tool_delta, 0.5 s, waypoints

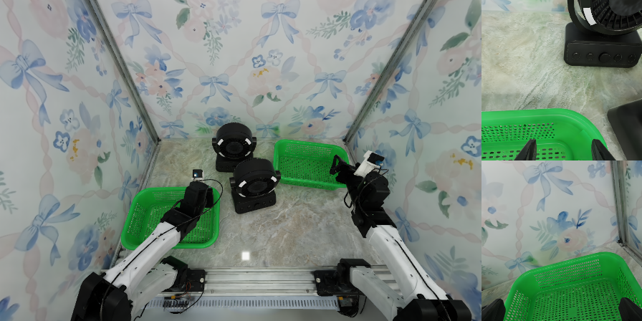R 403 587 464, 10 11 99, 94 33 -14, 93. L -147 713 418, 5 56 83, 100 -5 -2, 46. Camera 882, 0 78 63, 100 0 0

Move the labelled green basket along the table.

L446555438508424498499
